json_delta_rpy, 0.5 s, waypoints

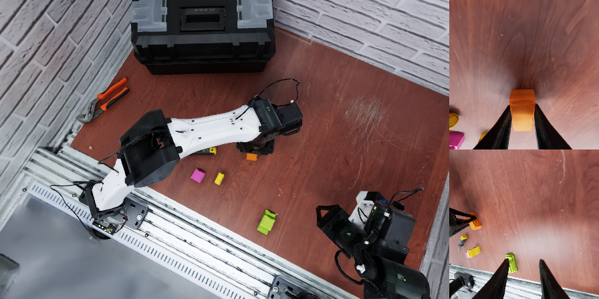R 231 -238 107, 31 26 -91, -25 -90 -35, 44. L 336 5 22, 0 -2 -100, 32 -95 1, 31. Camera 143 3 754, 20 10 -97, 44 -90 -1

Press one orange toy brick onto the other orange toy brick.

{"right": {"position": {"x": -0.1, "y": 0.0, "z": -0.1}}, "left": {"position": {"x": 0.6, "y": 0.1, "z": 23.4}, "rotation": {"roll": 1.2, "pitch": 0.7, "yaw": 0.5}, "grip": 0.00}}
